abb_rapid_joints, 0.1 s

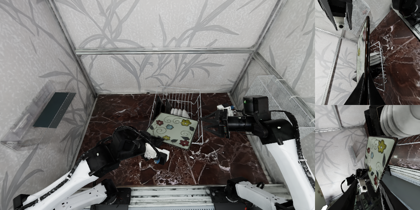R joints 11 60 78 -61 -50 63, 206 -135 371, 31 85 -43, -30 -35 -89, 46. L joints -54 48 55 -32 7 65, 158 50 316, 43 -80 -42, -59 11 -80, 6. Camera -114 66 876, 64 -1 -77, -1 -100 0
T_ROB_R: MoveAbsJ [10.6,60.1,78.1,-61.5,-50.4,63.0], vmax, fine, tool0;
T_ROB_R: g_MoveTo 45.9;
T_ROB_L: MoveAbsJ [-54.0,48.2,54.7,-31.6,7.5,65.4], vmax, fine, tool0;
T_ROB_L: g_MoveTo 6.3;

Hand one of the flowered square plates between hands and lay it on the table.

T_ROB_R: MoveAbsJ [10.8,60.3,79.1,-62.8,-52.5,63.7], vmax, fine, tool0;
T_ROB_R: g_MoveTo 45.0;
T_ROB_L: MoveAbsJ [-54.2,47.2,54.4,-23.8,2.7,66.7], vmax, fine, tool0;
T_ROB_L: g_MoveTo 0.0;
